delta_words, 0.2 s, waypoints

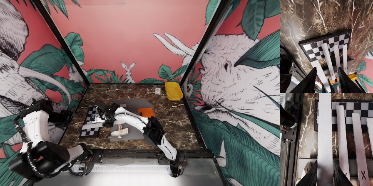R -242 664 241, -43 90 -5, -10 1 100, 30. L -464 613 252, 17 95 27, 8 -29 95, 48. Camera 796, 1 77 64, 100 -1 0

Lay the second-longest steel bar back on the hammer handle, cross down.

R right 9 down 18 near 1 tipaway 1 ccw 1 tipright 5 close 30 L right 2 down 3 near 3 tipnear 1 ccw 1 tipright 1 open 1
